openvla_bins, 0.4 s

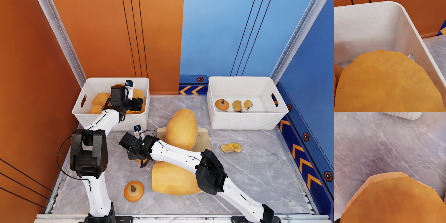R -124 187 918, -14 13 98, 96 -21 16, 93. L -177 -65 989, 24 -28 93, 96 19 -20, 86. Camera 873, -1 -65 -76

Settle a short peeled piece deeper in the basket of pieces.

128 128 128 128 128 128 255 127 153 144 102 125 128 168
